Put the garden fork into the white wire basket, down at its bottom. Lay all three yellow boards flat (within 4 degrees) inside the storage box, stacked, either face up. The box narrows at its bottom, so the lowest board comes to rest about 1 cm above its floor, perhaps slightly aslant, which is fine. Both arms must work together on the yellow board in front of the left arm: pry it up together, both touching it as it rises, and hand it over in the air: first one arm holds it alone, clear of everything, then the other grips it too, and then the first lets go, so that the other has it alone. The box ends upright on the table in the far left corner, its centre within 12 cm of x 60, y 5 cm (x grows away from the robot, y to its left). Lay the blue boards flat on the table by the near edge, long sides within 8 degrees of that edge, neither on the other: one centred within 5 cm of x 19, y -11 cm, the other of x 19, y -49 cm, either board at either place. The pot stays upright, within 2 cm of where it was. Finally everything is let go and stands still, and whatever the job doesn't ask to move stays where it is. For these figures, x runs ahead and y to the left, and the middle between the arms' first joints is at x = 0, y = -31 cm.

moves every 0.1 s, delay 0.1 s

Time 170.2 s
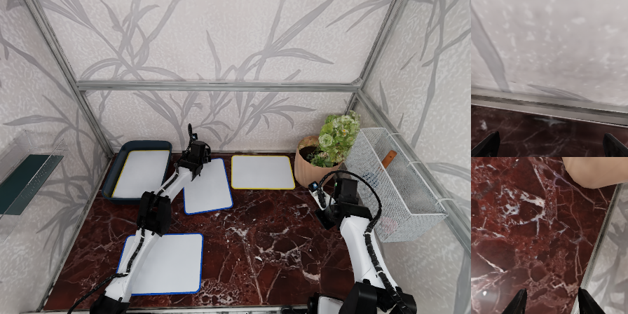C546 R583686360512585552584463540044 L451709461485546588599499517084

L497512500
L502505500
L504495501
L505488502503501499500
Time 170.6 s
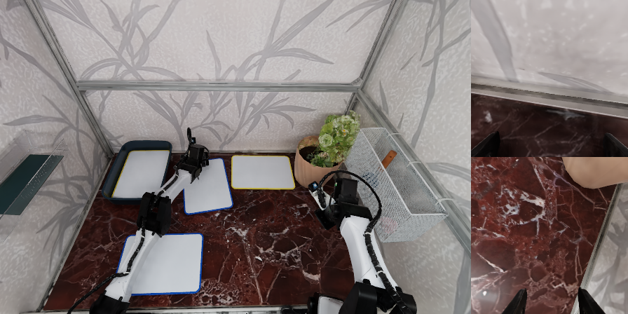C546 R583686360512585552584463540044 L449715461482548586598502519084

L505487502503501499500
L504488502
L503490501
L502491501
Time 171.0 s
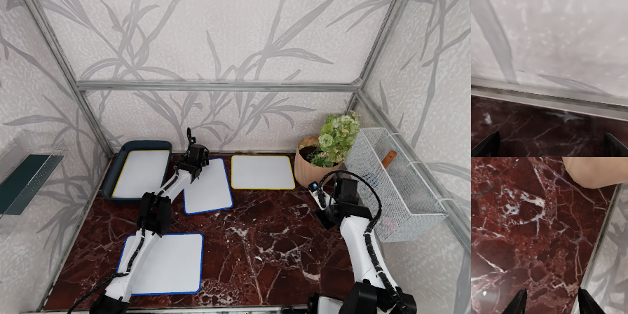C546 R583686360512585552584463540044 L449715461483547586598501519084

L502491501
L501492501
L501492501
L501492501
L501492501
L501493501
L501493501
L501493500
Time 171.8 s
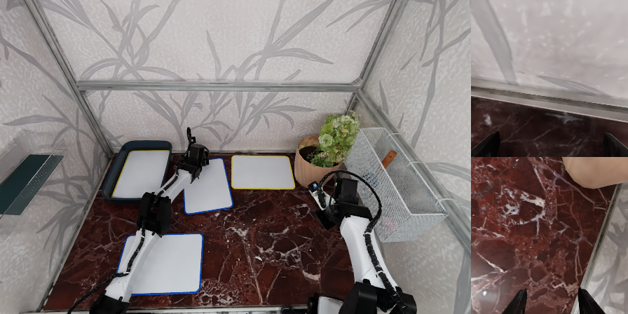C546 R583686360512585552584463540044 L449714461483547587598501519084

L500495500
L500497500
hold
L501502499
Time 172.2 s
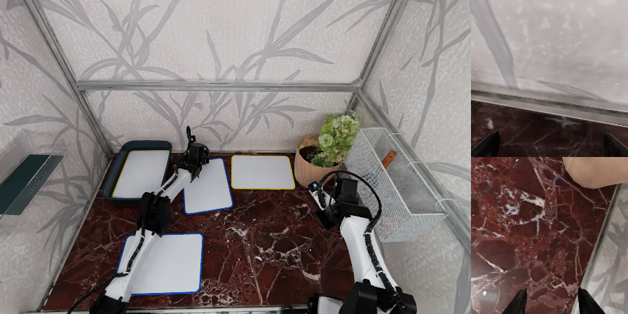C546 R583686360512585552584463540044 L449712462483546587598500519084

L501503499
L500503499
L499509499
L499514499
L499516499
L500516500
L500515500
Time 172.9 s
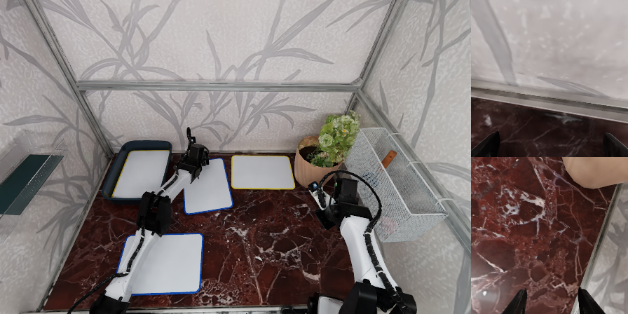C546 R583686360512585552584463540044 L449714461483547587598500519084

L500516500
L500518499
L500519499
L500520499
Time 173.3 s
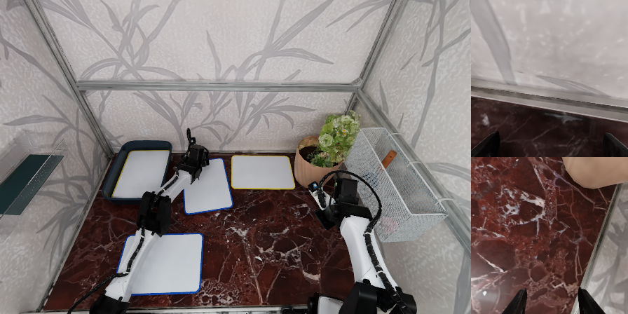C546 R583686360512585552584463540044 L449715461483546587598500519084

L500521499
L500522498
L500521498
L500521498
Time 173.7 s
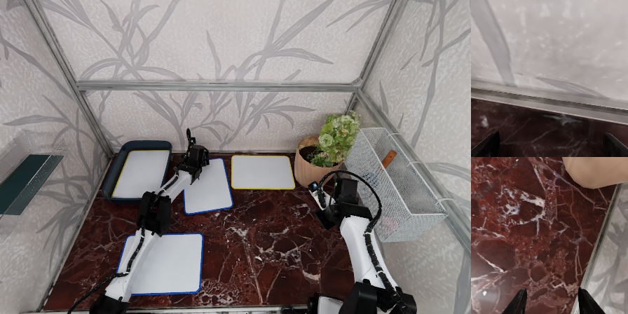C546 R583686360512585552584463540044 L449715462483545588598499519084

L499522498
L499522498
L499522498
L499522497497500501500
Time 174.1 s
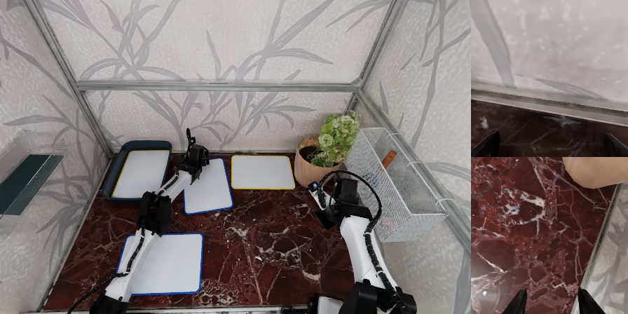C546 R583686360512585552584463540044 L449714462484544588598499519084

L499522497497500501500
L499519497497500501500
L499514497497500501500
L499514496496500501500
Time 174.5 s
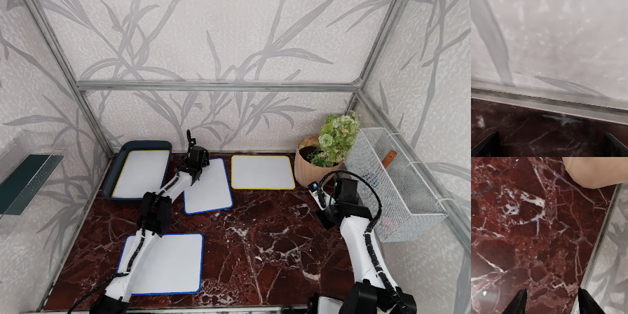C546 R583686360512585552584463540044 L450716462484543589598499519084

L499514496496500501500
L499514496496500501500
L499514496496500501500
L499513496496500501500
L499513496496500501500
L499513490495499500500
L499513483494497500500
L497514477492496500500
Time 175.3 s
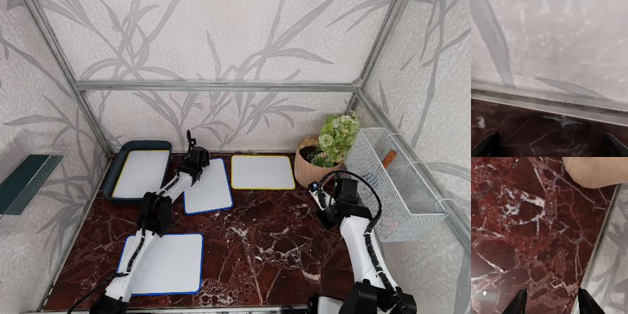C546 R583686360512585552584463540044 L449716462482541589598499520084

L496514472490495499500
L498514471489495498500
L499514470489495498500
L499514469489495498500
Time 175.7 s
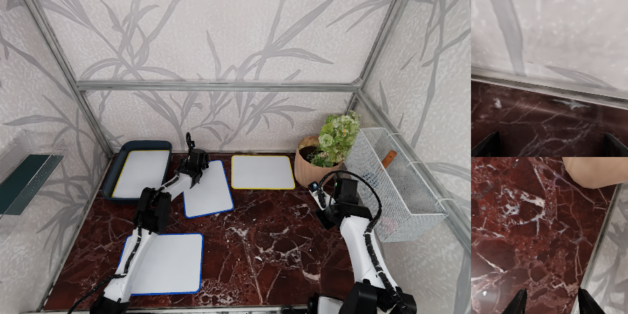C546 R583686360512585552584463540044 L448716456478544587597500524084

L500513468489495497500
L500514466488494497500
L501514464488494496500
L501513463487493496500
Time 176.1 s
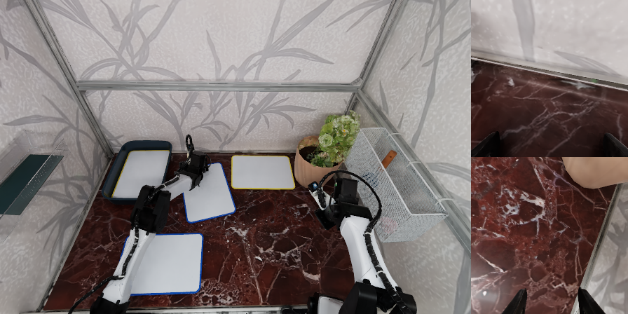C546 R583686360512585552584463540044 L448716449475548584596500529084

L501513464487494496500
L501513467488494496500
L500512473489496497500
L501512475490496497500
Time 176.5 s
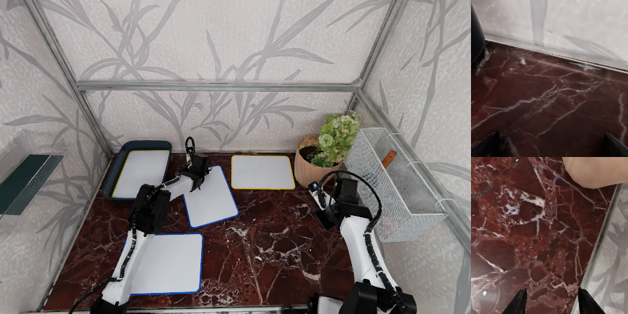C546 R583686360512585552584463540044 L448717443472552580594499534084

L501512476490497497500
L501512475490497497500
L501512475490498497500
L502512475490498497500
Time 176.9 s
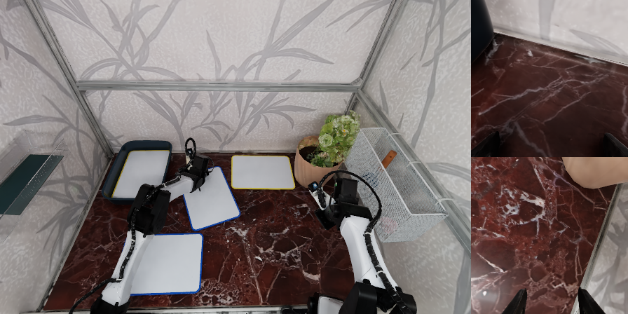C546 R583686360512585552584463540044 L448717440470554579593499536084

L502512475489498497500
L502512478490498497500
L502512481491499497500
L502511483491500498500
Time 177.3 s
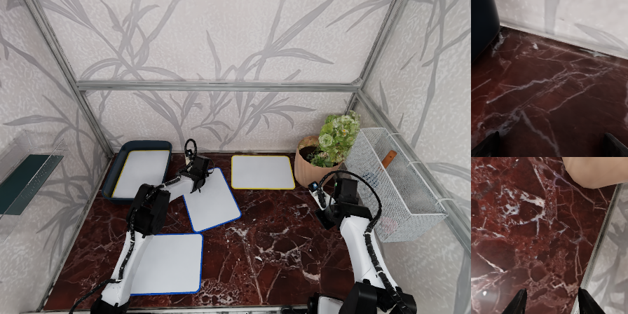C546 R583686360512585552584463540044 L447717438469555577592499538084

L502511483491500498500
L502511484491500498500
L502511484492500498500
L503511484492500498500
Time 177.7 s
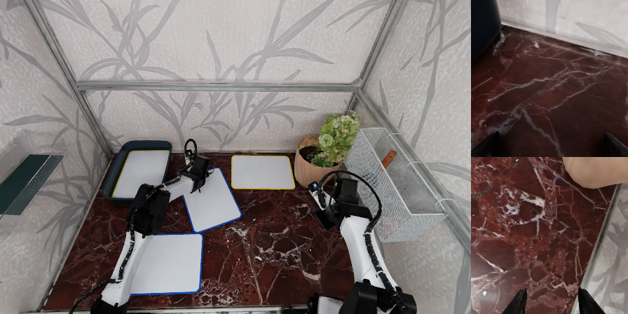C546 R583686360512585552584463540044 L447717438468556577592499538084

L503511484492500498500
L503511485492500498500
L504512474490498496500
L505511463487495495500
L507512453485493494500
L508512449484493494500
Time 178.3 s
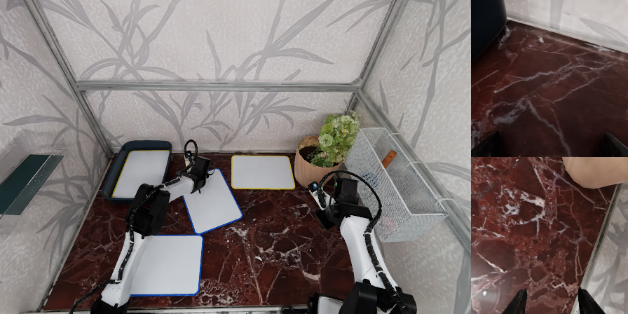C546 R583686360512585552584463540044 L448717434466559574591499542084

L508512448484492493500
L508512448485492493500
L508512448485491492500
L508512448484491492500
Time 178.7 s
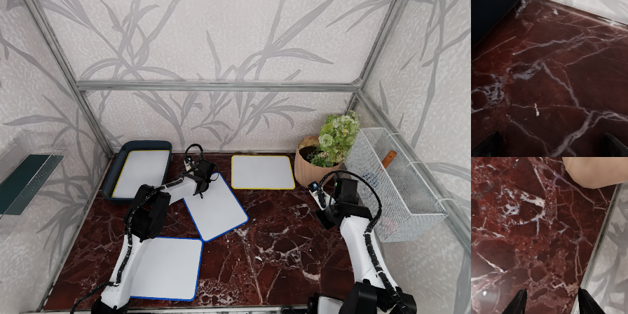C546 R583686360512585552584463540044 L450717423463565567587500549084

L510512448484491491500
L510512447484491490500
L512512445484491490500
L513512445484490489500
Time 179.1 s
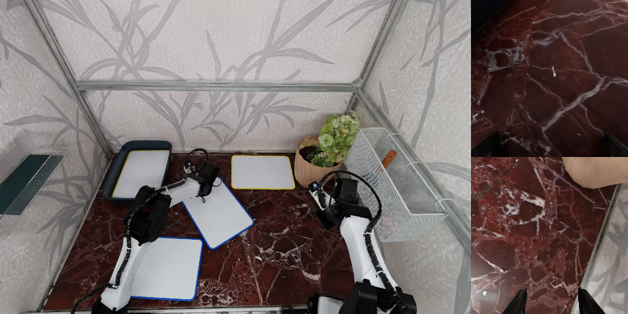C546 R583686360512585552584463540044 L452717413461571559583500556084

L514512445484490489500
L515512445484490488500
L517512445484490488500
L518512445484490487500
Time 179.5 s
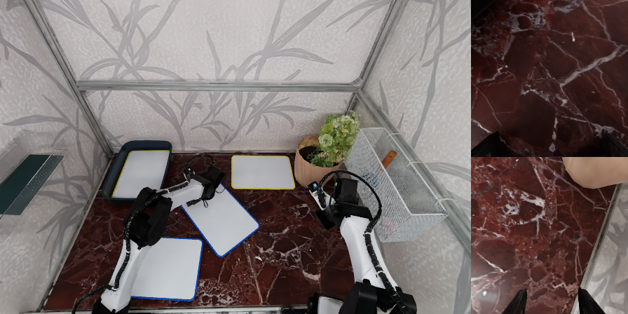C546 R583686360512585552584463540044 L455717403460576551578499563084

L520512445484490487500
L521512445484490486500
L523511444483489485500
L525512442483489484500
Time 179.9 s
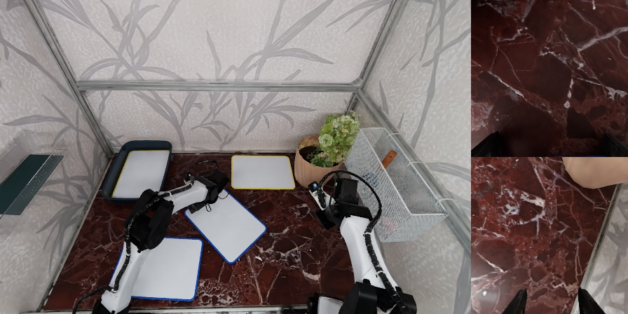C546 R583686360512585552584463540044 L458718395460580544572498569084

L527511442483489484500
L528512442483488484500
L530512442482488483500
L531512442483488483500
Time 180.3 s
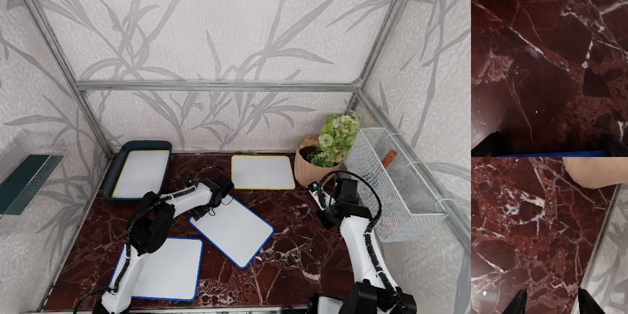C546 R583686360512585552584463540044 L463718386462585537567498575084

L534512442482487482500
L536512442483487481500
L537511442483487481500
L539511442483487480500
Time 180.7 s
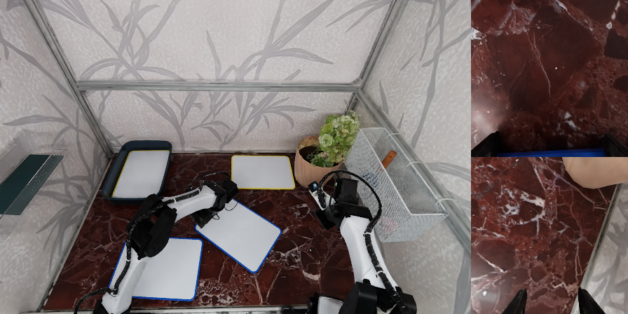C546 R583686360512585552584463540044 L467718378465589530561497579084

L540510443484487480500
L500500500500500500500
L500500500
L499499504
